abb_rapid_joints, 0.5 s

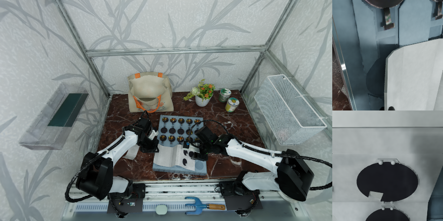R joints 43 76 42 -33 -15 -33, 175 -75 74, 8 46 -88, 98 -18 0, 49. L joints -22 81 50 -52 28 -14, 195 136 87, -10 -48 -87, -16 -86 49, 1. Camera -106 65 881, 60 1 -80, -2 -100 -3
T_ROB_R: MoveAbsJ [42.8,75.6,42.0,-32.5,-15.5,-33.4], vmax, fine, tool0;
T_ROB_R: g_MoveTo 49.0;
T_ROB_L: MoveAbsJ [-21.6,81.0,50.0,-51.6,27.9,-13.9], vmax, fine, tool0;
T_ROB_L: g_MoveTo 0.7;

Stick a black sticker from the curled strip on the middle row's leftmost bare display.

T_ROB_R: MoveAbsJ [44.1,77.2,45.0,-36.4,-13.3,-32.5], vmax, fine, tool0;
T_ROB_R: g_MoveTo 29.9;
T_ROB_L: MoveAbsJ [-21.6,81.0,50.0,-51.6,27.8,-13.9], vmax, fine, tool0;
T_ROB_L: g_MoveTo 0.0;
